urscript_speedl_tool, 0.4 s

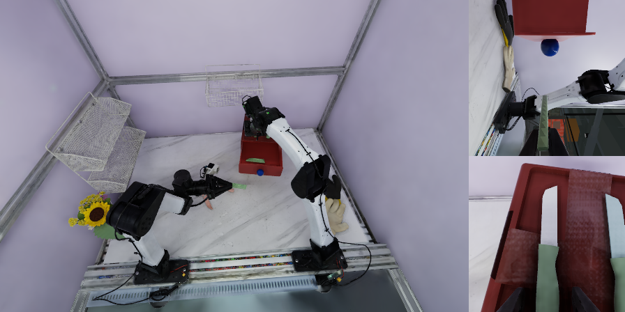R 83 611 650, -2 78 63, 100 -1 4, 39. L -35 669 386, 100 -1 5, -1 -100 2, 6. Camera 847, -1 78 63, 100 2 0

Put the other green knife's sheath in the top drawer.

speedl(in_tool([-0.003, -0.008, -0.110, 0.10, 0.03, -0.08]), a=5) # right
rq_move(141) # right
speedl(in_tool([0.000, 0.000, 0.000, 0.00, 0.00, 0.00]), a=5) # left
rq_move(255) # left
